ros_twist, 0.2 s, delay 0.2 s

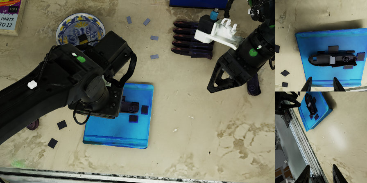R 254 -129 139, -34 56 -76, 59 -50 -64, 39. L 218 111 72, 0 -6 -100, -17 -98 6, 34. Camera 3 2 860, 31 4 -95, 1 -100 -4

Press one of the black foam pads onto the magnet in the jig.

right_twist: {linear: {x: 0.000, y: 0.000, z: 0.000}, angular: {x: 0.00, y: 0.00, z: 0.00}}
right_gripper: {position: 0.038}
left_twist: {linear: {x: -0.064, y: 0.120, z: -0.024}, angular: {x: 0.07, y: -0.01, z: -0.27}}
left_gripper: {position: 0.035}
